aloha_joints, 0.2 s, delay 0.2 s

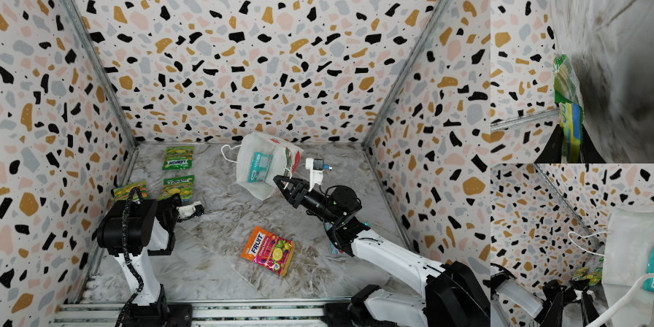R joints 28 70 34 42 -25 44, 304 -54 311, 58 81 10, 66 -39 -65, 19. L joints 1 110 22 69 2 91, 405 306 56, 94 -2 -33, -33 0 -94, 16. Camera -126 62 895, 64 -2 -76, -1 -100 2
[0.019, 1.919, 0.377, 1.204, 0.038, 1.586, 0.17, 0.497, 1.217, 0.593, 0.739, -0.444, 0.762, 0.20]

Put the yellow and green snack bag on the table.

[0.020, 1.921, 0.377, 1.208, 0.038, 1.586, 0.17, 0.496, 1.219, 0.594, 0.726, -0.442, 0.788, 0.18]
